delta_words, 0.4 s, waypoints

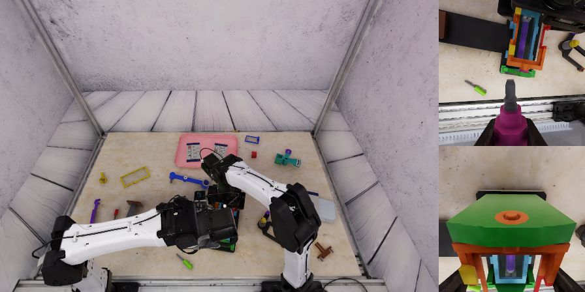R 21 792 402, 1 100 0, 99 -1 -16, 82. L -41 675 249, 12 94 32, 99 -13 0, 27. Camera 892, 0 75 66, 100 0 0

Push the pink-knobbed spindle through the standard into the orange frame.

R right 0 tipaway 0 close 10 L right 33 down 112 near 46 tipnear 2 cw 11 tipleft 7 close 27
